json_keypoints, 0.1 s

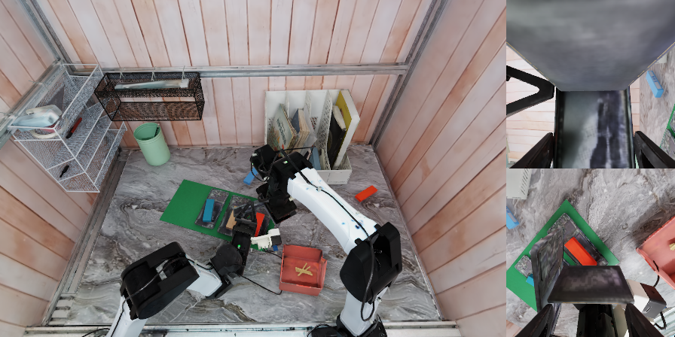R 327 -135 193, 18 6 -98, -90 -40 -19, 65. L 354 -67 152, 93 -34 14, 17 7 -98, 75. Camera -77 -55 889, 63 -4 -78, -9 -100 -2
{"right": {"points": [305.2, -142.6, 310.3, 365.2, -118.0, 200.7, 288.7, -152.4, 184.4]}, "left": {"points": [242.6, -27.0, 134.7, 362.5, -64.2, 104.6, 346.1, -70.6, 198.4]}}

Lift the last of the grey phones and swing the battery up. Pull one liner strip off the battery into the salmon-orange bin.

{"right": {"points": [306.6, -142.5, 302.9, 366.8, -117.9, 193.2, 289.5, -152.8, 177.0]}, "left": {"points": [242.6, -27.0, 134.8, 361.0, -64.8, 113.2, 347.6, -70.0, 190.0]}}
